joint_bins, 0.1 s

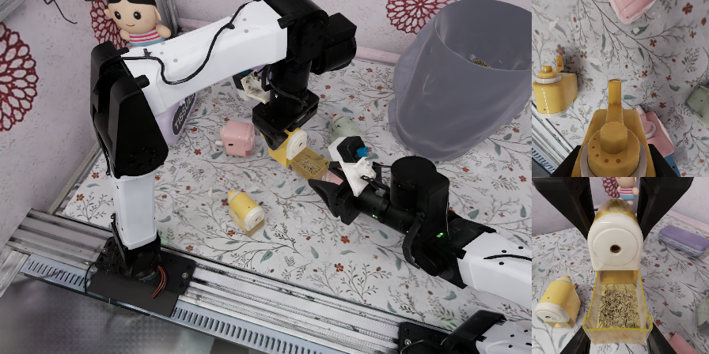R joints 49 68 26 22 -13 -4, 213 -4 161, 44 83 -34, 88 -47 1, 47. L joints -41 109 108 -92 -3 -104, 260 88 192, 2 6 -100, 89 -46 -1, 47. Camera -134 -5 695, 50 16 -85, 28 -96 -2

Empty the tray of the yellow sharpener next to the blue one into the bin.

127 126 128 127 127 128 92 128 128 128 128 128 128 84
